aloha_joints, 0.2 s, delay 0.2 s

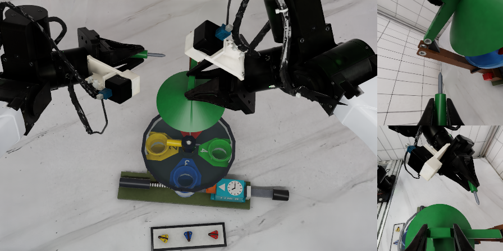R joints 27 93 90 -43 -46 -36, 311 -4 291, 9 86 -50, 99 -11 0, 32. L joints -11 90 65 -3 49 85, 393 96 249, 41 -86 -31, -53 6 -85, 13. Camera -10 16 853, 41 -1 -91, -1 -100 1
[-0.193, 1.564, 1.134, -0.061, 0.860, 1.485, 0.14, 0.473, 1.622, 1.571, -0.746, -0.799, -0.633, 0.34]

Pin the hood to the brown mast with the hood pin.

[-0.243, 1.594, 1.179, 0.066, 0.821, 1.450, 0.00, 0.473, 1.622, 1.571, -0.746, -0.799, -0.633, 0.00]
